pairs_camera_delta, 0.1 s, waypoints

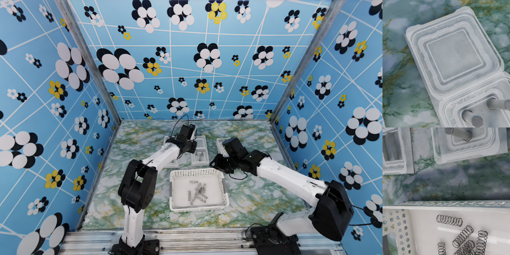R 112 190 790, -53 30 79, 82 42 38, 30. L -3 102 926, 25 9 96, 93 25 -26, 23. Camera 878, 1 -66 -75

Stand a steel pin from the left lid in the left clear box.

R: position x=-17 y=-13 z=+0 rotation rx=+22.4 ry=-4.4 rz=-3.8 grip=+1 | L: position x=-67 y=+31 z=-6 rotation rx=-18.2 ry=-11.5 rz=-5.4 grip=+1
